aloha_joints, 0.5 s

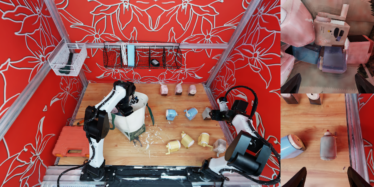R joints -32 83 55 -28 -19 -26, 336 -446 130, 63 1 -78, 1 -100 -1, 69. L joints -21 114 104 -87 -3 25, 322 174 137, -11 9 -99, -73 -68 2, 91. Camera -135 67 880, 65 0 -76, 0 -100 0
[-0.366, 1.989, 1.809, -1.519, -0.049, 0.444, 0.99, -0.559, 1.448, 0.962, -0.495, -0.339, -0.456, 0.76]

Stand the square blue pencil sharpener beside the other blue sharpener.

[-0.369, 1.915, 1.563, -1.361, -0.054, 0.412, 1.00, -0.559, 1.448, 0.962, -0.495, -0.339, -0.456, 0.77]
